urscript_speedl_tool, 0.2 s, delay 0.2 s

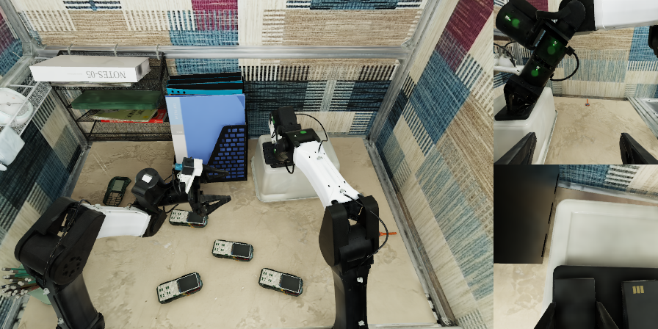R 98 705 627, -12 81 57, 98 0 20, 34. L -50 638 456, 99 -11 11, 11 -2 -99, 75. Camera 879, 1 77 64, 100 -1 0

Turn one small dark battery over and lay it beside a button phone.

speedl(in_tool([0.046, -0.016, -0.114, 0.19, -0.02, 0.17]), a=5) # right
rq_move(177) # right
speedl(in_tool([0.000, 0.000, 0.000, 0.00, 0.00, 0.00]), a=5) # left
rq_move(36) # left
